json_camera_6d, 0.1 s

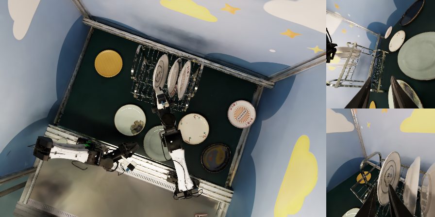R -26 -82 1043, -32 -91 27, 95 -31 5, 26. L -148 204 1242, 88 -42 22, 3 51 86, 42. Camera 1457, 0 -7 -100
{"right": {"position": [-0.026, -0.082, 1.043], "rotation": [-0.037, -0.270, -0.962, 0.948, -0.313, 0.052], "gripper": 0.026}, "left": {"position": [-0.148, 0.204, 1.242], "rotation": [0.467, 0.752, -0.466, 0.031, 0.512, 0.858], "gripper": 0.042}}

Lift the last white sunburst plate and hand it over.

{"right": {"position": [-0.009, -0.036, 1.062], "rotation": [-0.032, -0.393, -0.919, 0.956, -0.281, 0.087], "gripper": 0.026}, "left": {"position": [-0.149, 0.204, 1.250], "rotation": [0.478, 0.752, -0.453, 0.007, 0.513, 0.859], "gripper": 0.042}}
